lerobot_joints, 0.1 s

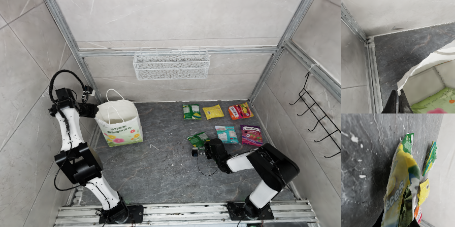R joints 30 98 26 36 15 -79, 355 -153 39, 80 16 -58, 57 12 82, 19. L joints 29 107 108 -56 28 32, 452 464 268, 66 -16 -73, -21 -98 3, 3. Camera -112 70 903, 64 -1 -77, -2 -100 -1
{"right_j1.pos": 29.9, "right_j2.pos": 97.9, "right_j3.pos": 25.6, "right_j4.pos": 35.7, "right_j5.pos": 15.0, "right_j6.pos": -78.9, "right_grip.pos": 21, "left_j1.pos": 28.9, "left_j2.pos": 107.2, "left_j3.pos": 108.3, "left_j4.pos": -56.4, "left_j5.pos": 28.1, "left_j6.pos": 31.9, "left_grip.pos": 3}

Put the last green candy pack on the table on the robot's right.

{"right_j1.pos": 29.0, "right_j2.pos": 100.9, "right_j3.pos": 24.7, "right_j4.pos": 45.6, "right_j5.pos": 18.1, "right_j6.pos": -79.4, "right_grip.pos": 14, "left_j1.pos": 29.4, "left_j2.pos": 106.9, "left_j3.pos": 105.1, "left_j4.pos": -53.3, "left_j5.pos": 30.1, "left_j6.pos": 31.6, "left_grip.pos": 0}
